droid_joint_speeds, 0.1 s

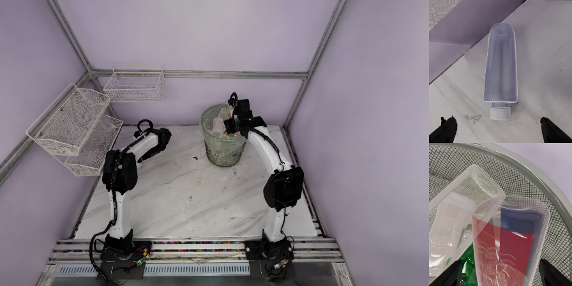R joints 15 108 109 -41 9 -10, 514 -176 266, 75 6 -66, 27 -93 23, 77. L joints -14 127 103 -71 -50 -63, 430 330 98, 13 76 -64, 78 -48 -41, 81. Camera -122 -56 880, 63 -2 -77, -1 -100 2

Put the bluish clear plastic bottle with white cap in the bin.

[0.15, 0.03, 0.94, -1.22, -0.21, 0.23, 0.17, 0.00, 0.00, 0.00, 0.01, 0.00, 0.00, 0.11]
